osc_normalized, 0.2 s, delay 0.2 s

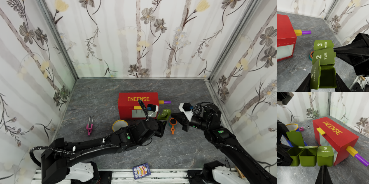R 253 -123 231, 47 83 -30, 87 -50 -1, 0. L 217 -55 232, 62 -65 -43, -46 -75 47, 39. Camera -123 75 891, 63 -2 -77, -1 -100 1

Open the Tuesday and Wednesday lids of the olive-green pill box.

[0.002, 0.001, 0.001, 0.000, 0.000, 0.000, 1.00, 0.001, 0.003, 0.010, -0.004, -0.006, 0.008, 0.28]
